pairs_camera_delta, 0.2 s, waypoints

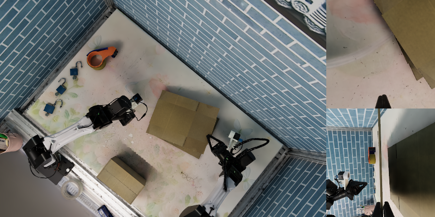R 214 134 1246, -60 -76 27, 17 21 96, 2. L -141 14 1247, 45 -6 89, 58 78 -24, 0. Camera 1355, 0 -8 -100

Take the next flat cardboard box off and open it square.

R: position x=-2 y=+14 z=-13 rotation rx=+4.3 ry=+5.0 rz=-0.4 grip=-2 | L: position x=-31 y=-13 z=-69 rotation rx=+4.0 ry=+14.0 rz=+13.9
